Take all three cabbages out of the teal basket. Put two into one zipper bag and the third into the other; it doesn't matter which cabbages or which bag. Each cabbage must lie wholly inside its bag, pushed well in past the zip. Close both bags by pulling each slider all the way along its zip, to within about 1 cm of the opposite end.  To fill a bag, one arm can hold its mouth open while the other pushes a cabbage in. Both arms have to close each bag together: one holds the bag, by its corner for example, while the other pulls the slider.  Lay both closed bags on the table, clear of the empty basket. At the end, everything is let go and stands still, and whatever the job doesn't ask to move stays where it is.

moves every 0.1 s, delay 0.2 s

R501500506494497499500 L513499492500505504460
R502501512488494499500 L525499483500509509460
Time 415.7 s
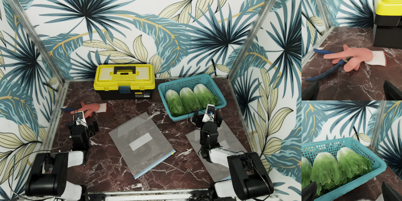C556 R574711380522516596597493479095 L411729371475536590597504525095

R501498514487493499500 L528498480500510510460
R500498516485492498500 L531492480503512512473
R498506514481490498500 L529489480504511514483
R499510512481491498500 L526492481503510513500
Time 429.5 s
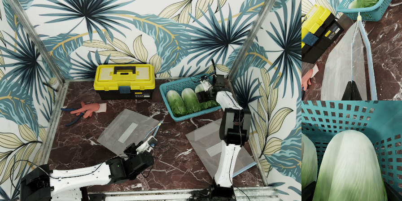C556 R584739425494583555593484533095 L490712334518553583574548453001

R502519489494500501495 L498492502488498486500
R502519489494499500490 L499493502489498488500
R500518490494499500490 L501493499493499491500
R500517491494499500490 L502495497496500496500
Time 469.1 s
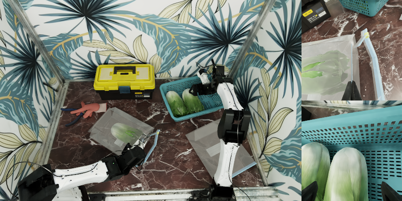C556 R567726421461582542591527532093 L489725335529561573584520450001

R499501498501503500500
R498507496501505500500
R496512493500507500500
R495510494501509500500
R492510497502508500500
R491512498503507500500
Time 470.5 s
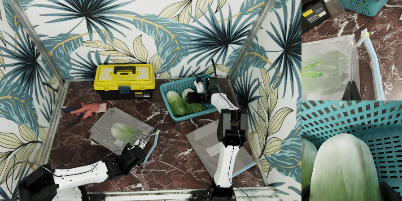C556 R563741417466582547594528520093 L489725335529561573584520450001

R498501491
R499498492
R499498491
R499498491
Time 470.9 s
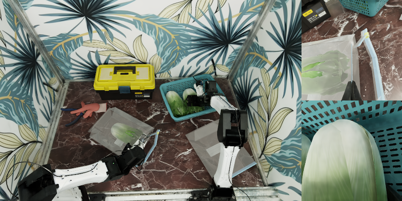C556 R563744414466582546594528519093 L489725335529561573584520450001

R499499492
R499499494
R499499495
R499499495499500500495
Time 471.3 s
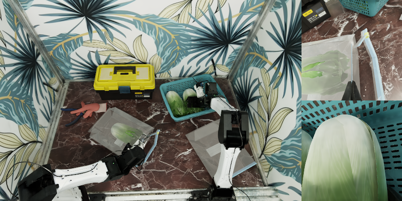C556 R563744413466581548594528519093 L489725335529561573584520450001

R499499495499500500495
R499499495499500500490
R499499495499500500490
R499499496499499500490
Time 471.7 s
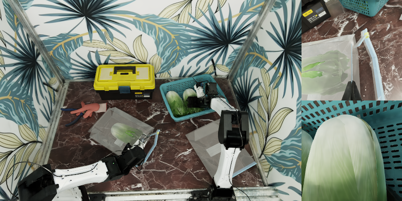C556 R563744412466581548594528519087 L489725335529561573584520450001

R499499498499499500490
R499500498500499500490
R499500499500499500490
R499501499500499500490
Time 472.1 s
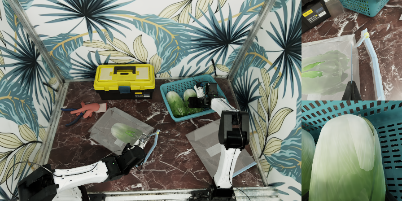C556 R563744412466581548594528519074 L489725335529561573584520450001

R500501499500499500490
R499501499500499500495
R499501499500500500495
R500501499500500500495
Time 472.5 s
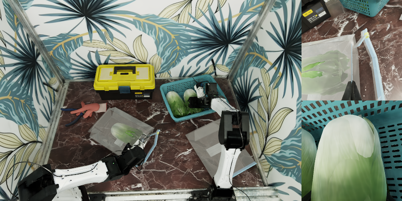C556 R563744412466581548594528519073 L489725335529561573584520450001

R500501500500500500505
hold
hold
R499480503
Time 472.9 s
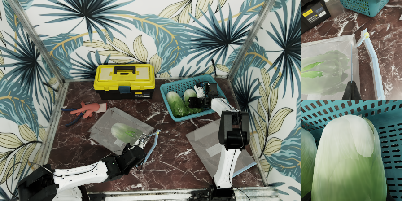C556 R563744412466581548594527520073 L489725335529561573584520450001

R498458505
R497438507
R497421510
R497417507503500500500
R496423499
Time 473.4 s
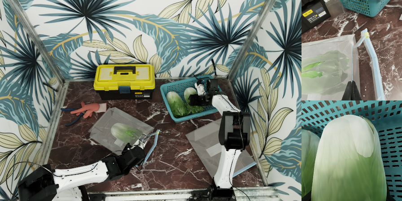C556 R563732413466582546594528519073 L489725335529561573584520450001

R492440480
R488453463
R484466454497498500500
R484474455498496500500
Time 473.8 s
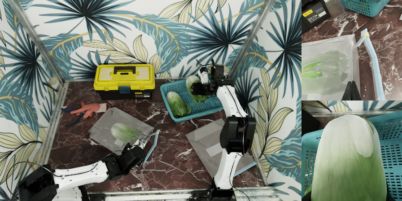C556 R561711410466581548594527521073 L489725335529561573584520450001

R487483464499496500500
R486493466498491500500
R482498465497486500500
R481499468498484500500
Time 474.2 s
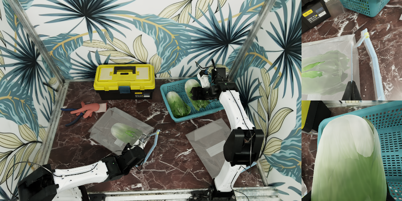C556 R557704396464583544593527524073 L489725335529561573584520450001

R478497465498482501500
R478496463498480502500
R479496465498481502500
R478496462498480502500
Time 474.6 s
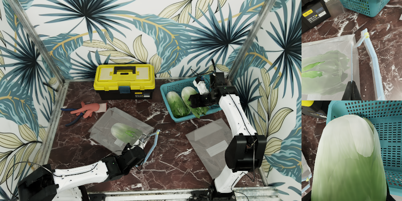C556 R553705384459585534589528537073 L489725335529561573584520450001

R477498460498479502500
R478498462498481502500
R478498461497480503500
R477500460497480503500
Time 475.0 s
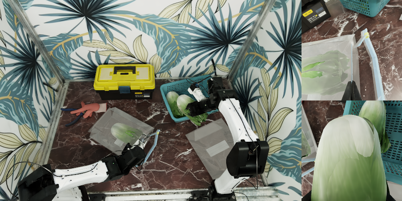C556 R547705372455586523581529552073 L489725335529561573584520450001

R479501463496481503500
R479504461496482503500
R479506461496482503500
R480507462496483503500
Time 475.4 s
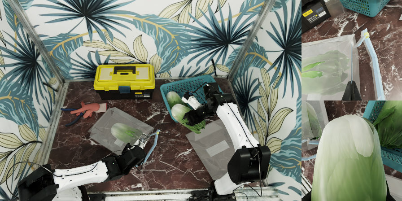C556 R542707360452587511570531565073 L489725335529561573584520450001

R479509462497484503500
R480511463497485503500
R480513463497486504500
R480514466497487504500
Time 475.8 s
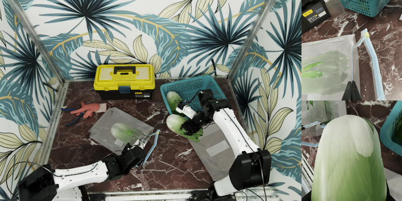C556 R537711347451587500558533574073 L489725335529561573584520450001

R480516467498487504500
R479517469498487504500
R479517469498487504500
R479517470498488504500
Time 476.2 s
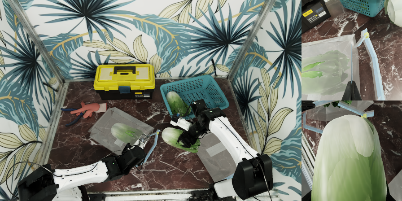C556 R533718334452587489547536580073 L489725335529561573584520450001

R480515471498489504500
R485509481498492504500
R486506485498493504500
R487506488499494504500
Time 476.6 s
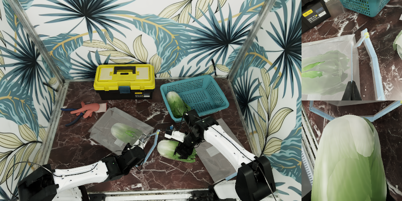C556 R529724324455587481537538585073 L489725335529561573584520450001

R487507484498494504500
R489506485497495504500
R489503489498496504500
R490501491498497504500
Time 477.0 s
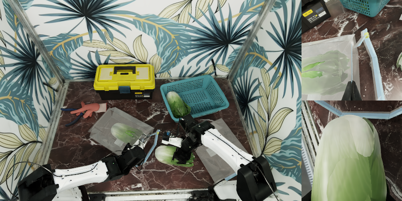C556 R527727320455587478532538587073 L489725335529561573584520450001

R490501492498497503500
R491501492497498503500
R491501491497498503500
R493502491496499503500
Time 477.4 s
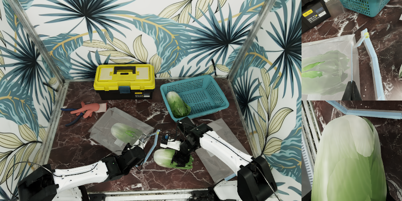C556 R525729317456587477528538588073 L489725335529561573584520450001

R493500493496499503500
R494498496497500503500
R494497497497501503500
R495497497497501502500
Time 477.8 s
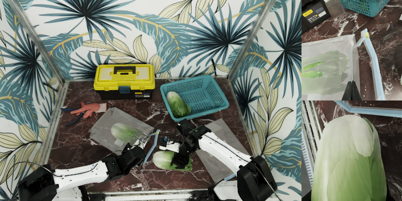C556 R525730316456586475526538589073 L489725335529561573584520450001

R495497497497501502500
R495497497497501502500
R496498497497500502500
R497498498
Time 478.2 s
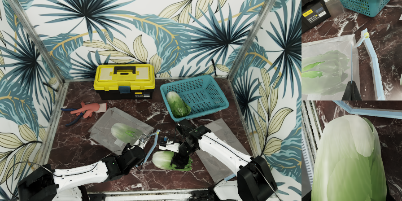C556 R524730315455586475526539588073 L489725335529561573584520450001

R498499499
hold
hold
hold
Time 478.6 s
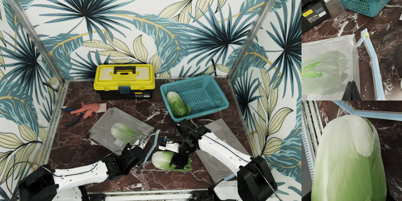C556 R523729315454585474525541588073 L489725335529561573584520450001

hold
hold
hold
hold
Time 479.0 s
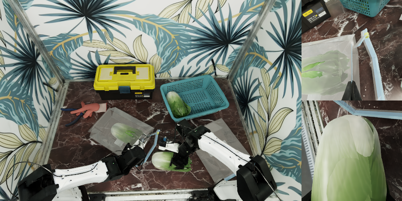C556 R523729315454585473525542587073 L489725335529561573584520450001

hold
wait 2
R490499506
R480498511
R473499517500501499500
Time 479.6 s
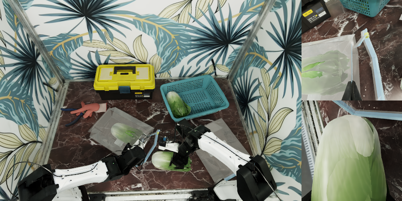C556 R523729315454585473525541587073 L489725335529561573584520450001

R472501520
R474508521501503499500
R476514520502503500500
R476519520503502501500
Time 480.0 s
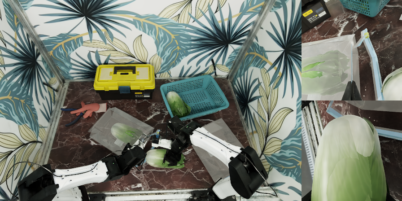C556 R514729319455584471524543587073 L489725335529561573584520450001

R475520521504502503500
R472518523505502505500
R470517523505502506500
R469516522504502507500
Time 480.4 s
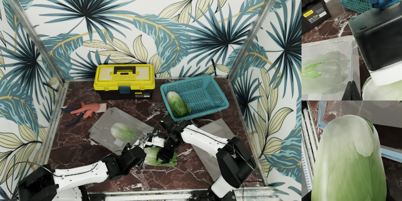C556 R508735322455584470524544587073 L489725335529561574584521450001

R469515521504502507500
R469515520504502507500
R469515520504502508500
R479512515503502506522 L501505499
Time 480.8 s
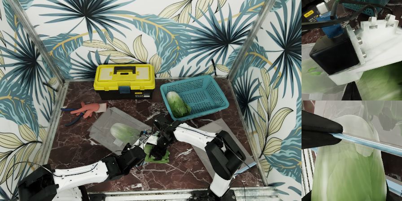C556 R497740328449581472522544587073 L488725335528561574583522450001

R488508511503502504522 L500510498
R495504507503502502514 L500516496
R497502508503501501500 L499519495
R497502508504501501500 L499517496
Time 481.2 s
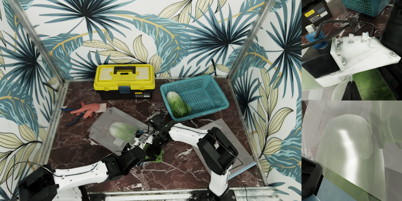C556 R492742329446579472521545587093 L488726335528560575584521451001

R498502508504501501500 L500514497
R503488510503501501500 L500513496
R509475513503501500500 L500512496
R510472512 L500512495497501501499
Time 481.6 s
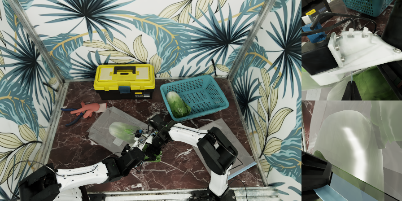C556 R492742330445579473520544587093 L488727335528559576585521452001

R516463513503500501500 L500514494497501502499
R521455513504500502500 L498517493496502504499
R518457513505500502500 L496518491495503505499
R523455512506500504500 L495519490494503507499
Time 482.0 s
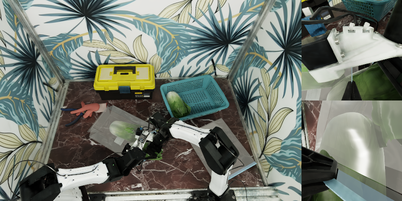C556 R495737331448580470522547586093 L489725337529555578587519455001

R528454511508500504500 L493521489494504508499
R527463505506499503500 L494514493496502506499
R534479490504500504500 L498501499
R540491482503500507500 L498501499
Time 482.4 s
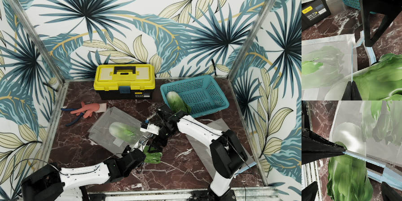C556 R501724337443579478522540589093 L488730334528560575585521451002

R542496479503501508500 L498501499
R541495483506502511500 L498498500
R536495483508501513500 L499495500
R532497484507501512500 L499494501
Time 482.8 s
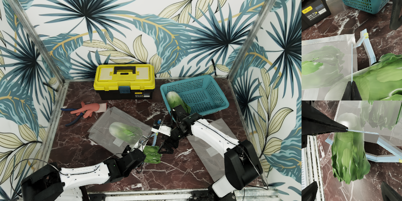C556 R514723333437576483522538590093 L488730334528560575585521451002

R523503484507501514500 L500490502
R515508484506501515500 L500488503
R509509485503500513500 L500487504
R504507490503501512460 L500484505
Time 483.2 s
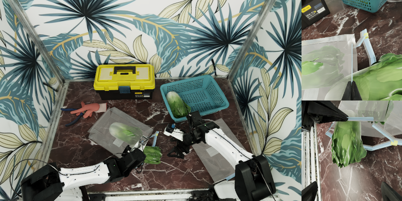C556 R522724331429570491522535591093 L488730334529561574584521450002

R500505495504501512460 L501483505
R501507494503501511460 L501481506
R500504495502501509469 L502481506
R500503497502501508478 L502482506503499498499
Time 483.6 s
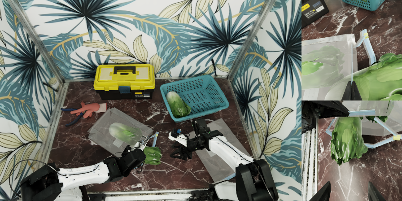C556 R525729328422562493520535591046 L488730333528563572584521449002

R499504497502501508493 L502482506503499498499
R500506496501502508500 L502482507504499498499
R500507496500502507500 L502482507504499498499
R501506497499503506500 L503482507504499498499
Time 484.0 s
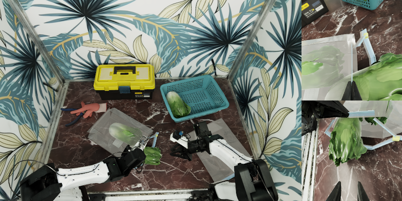C556 R524731328418557496518532593025 L488730333528564572583521449002

R501504497498502505500 L503484507504499498499
R501502496497502503500 L503485507504499497499
R501501495496501502500 L503486507504498497499
R502502494496501502500 L503488507504499497499
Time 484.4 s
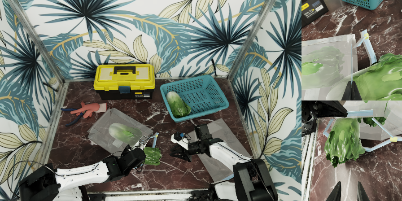C556 R524732328415553499518531593025 L488728333528564571583521449002

R502502493496501502500 L503491506503499498499
R502502494496501501500 L502494504503499499499
R501501496 L502495503503500499499
R501500498 L502496503
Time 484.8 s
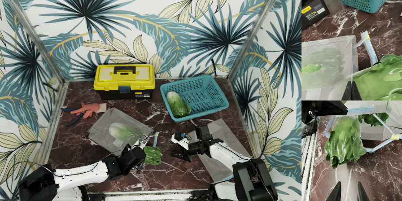C556 R524732327415552498519533592025 L488727334528563572584520449002

L502497502
L501498501
hold
hold
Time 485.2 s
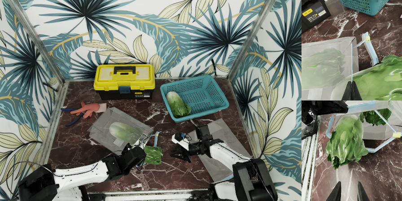C556 R524732327414552498519534592025 L489726334529562573584521449002

hold
hold
hold
hold
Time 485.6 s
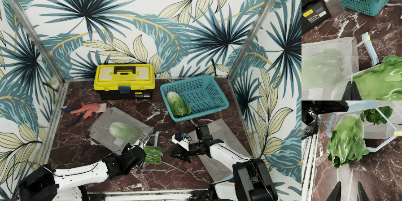C556 R524732327414552498519535592025 L489726335529561574584521450001

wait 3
R489504499503505502500
R478509497505511504500
R469511498508515505500
R466506511512520506500
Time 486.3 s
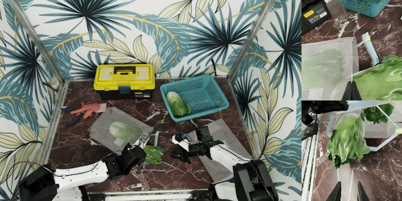C556 R523735323414551499520536591025 L489725335529561574584521450001

R465496530515520508500
R464488541516519509500
R463482548516516511500
R463479546516514511500
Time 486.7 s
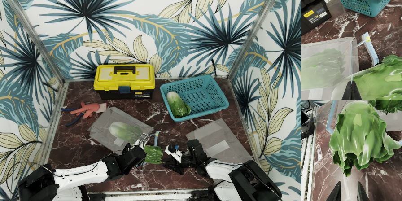C556 R513742320414550509529535589025 L489725335529561574584521450001

R463476546516512512500
R462474544517511512500
R462476542517511513500
R461479538516512513500
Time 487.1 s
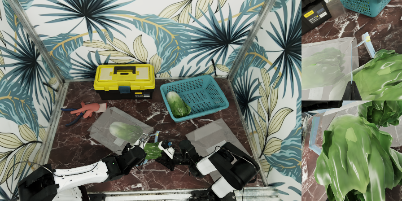C556 R505742326412545517534531589025 L489725335529561574584521450001

R461480537516513513500
R461478537516513514500
R465478536515511514500
R468478534513509513500
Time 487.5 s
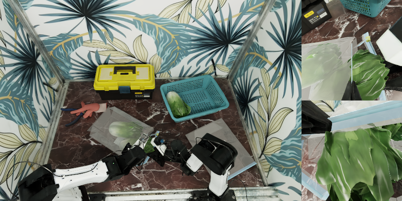C556 R492742334411536527537526589025 L489725335528561574584522450001

R472479531511507512500
R476481528510507511500 L501502498
R479483524509506510500 L502502498
R485486519507506508500 L502502497
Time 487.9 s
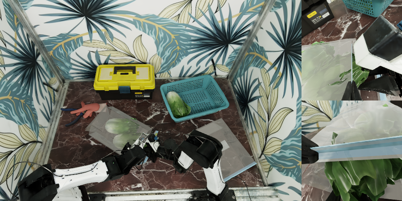C556 R484741340409527530537524590025 L488725336526560575585523452001

R487485517507506507500 L502502497
R488485516507505507500 L501502498
R486485517507505508500 L501501498
R485484518508505508500 L503500498
